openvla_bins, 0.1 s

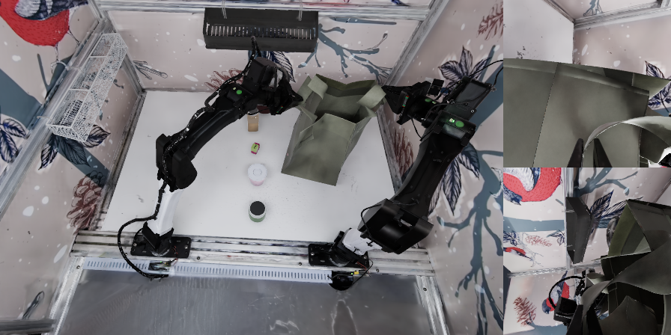R 367 -212 713, -52 -61 60, 13 63 76, 6. L 152 -219 852, 85 -4 53, 46 -44 -77, 10. Camera 944, 0 -49 -87

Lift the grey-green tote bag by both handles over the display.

128 127 128 128 128 128 0 128 127 124 129 130 127 0
